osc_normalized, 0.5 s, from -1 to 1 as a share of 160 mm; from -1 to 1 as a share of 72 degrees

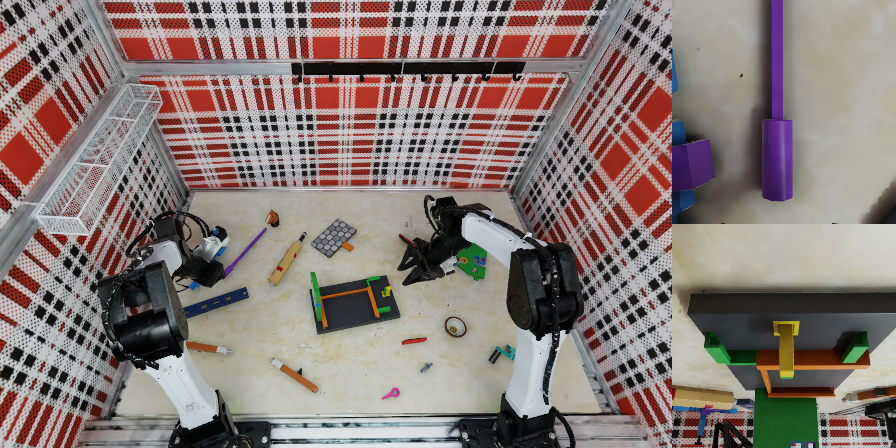R 354 -119 98, -12 63 -76, -98 -19 0, 36. L 396 391 55, 40 -22 -89, -49 -87 0, 39. Camera -121 64 886, 64 -1 -77, -1 -100 0

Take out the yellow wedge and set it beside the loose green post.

[0.000, 0.147, -0.246, 0.001, -0.014, 0.001, 0.21, 0.000, 0.000, 0.000, 0.000, 0.000, 0.000, 0.13]
